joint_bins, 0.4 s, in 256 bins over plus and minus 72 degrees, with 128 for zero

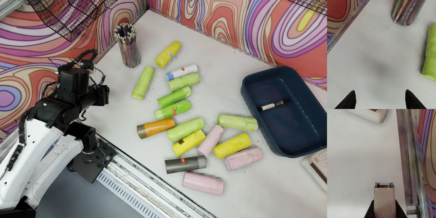R joints -71 74 39 -40 -32 -64, 162 -501 81, 57 -3 -82, -5 -100 0, 22. L joints 14 26 23 -45 -11 -11, 179 378 114, 60 33 -73, 49 -87 1, 59. Camera 42 -5 699, 32 22 -92, 55 -84 -1

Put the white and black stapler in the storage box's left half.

170 126 136 136 139 163 0 128 128 128 128 128 128 167
